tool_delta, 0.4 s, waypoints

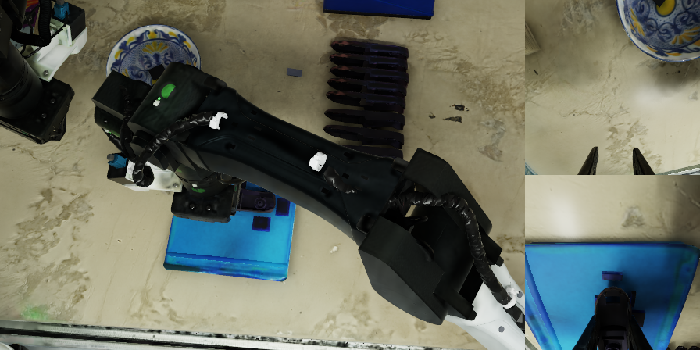R -83 815 237, 8 100 -2, 15 1 99, 26. L -284 753 308, 0 100 0, 90 -1 -43, 29. Camera 860, -4 95 31, 100 4 0

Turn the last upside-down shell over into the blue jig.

R503504503498503500474 L500500500500500500499
